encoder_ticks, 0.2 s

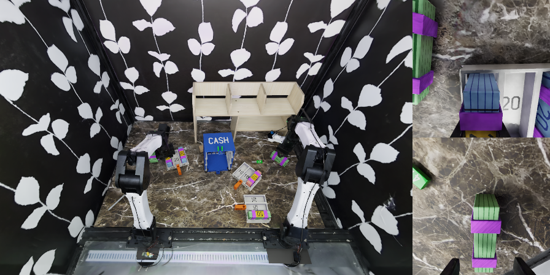R joints -10 126 113 -76 0 -56, 420 -384 85, 0 1 -100, 71 -70 -1, 55. L joints -5 111 82 -49 -1 -23, 406 279 53, 20 0 -98, 32 -95 7, 26. Camera -134 55 883, 64 0 -77, 1 -100 1
1935,3487,3330,1179,2045,1405,55,1993,3314,2980,1493,2035,1790,26

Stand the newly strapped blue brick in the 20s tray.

1935,3487,3330,1179,2045,1405,56,1981,3350,3041,1430,2012,1776,10
